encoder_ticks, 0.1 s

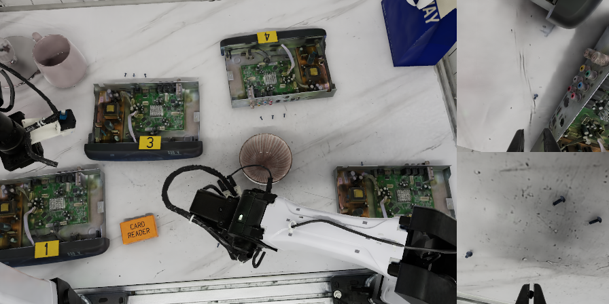R joints 65 98 60 -52 0 44, 120 -45 40, -1 -1 -100, 36 -93 1, 4. L joints 14 102 73 -59 0 80, 318 384 74, 3 1 -100, -91 -41 -3, 18. Camera 39 -1 833, 32 -2 -95, -7 -100 0
2793,3167,2730,1453,2045,2552,4,2205,3213,2879,1382,2046,2957,18

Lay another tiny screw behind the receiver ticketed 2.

2640,3068,2723,1372,2054,2469,0,2104,3113,2861,1269,2049,2788,18
